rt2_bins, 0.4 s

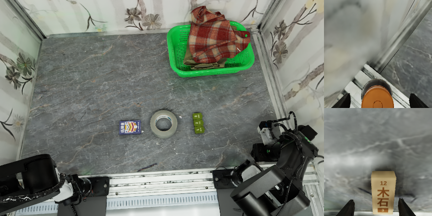R 86 -406 32, 7 3 -100, -2 -100 -4, 55. L 10 565 80, 53 40 -75, 62 -78 2, 76. Camera -13 -8 865, 36 -1 -93, -6 -100 -1

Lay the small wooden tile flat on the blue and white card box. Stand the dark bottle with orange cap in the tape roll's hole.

0 128 127 124 126 128 129 104 130 130 124 129 129 127 53
